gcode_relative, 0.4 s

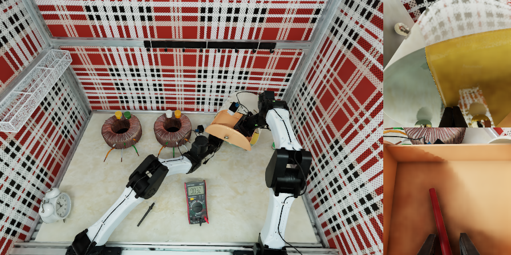R 479 -237 195, 28 56 -78, 87 -49 -3, 25. L 525 -204 104, 71 -71 0, -10 -10 99, 0. Camera -117 -48 887, 66 1 -76, 2 -100 1

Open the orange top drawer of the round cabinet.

T1 G91 G1 X0.1 Y0.3 Z-1.2 A0.0 B0.0 C0.0 S24.0
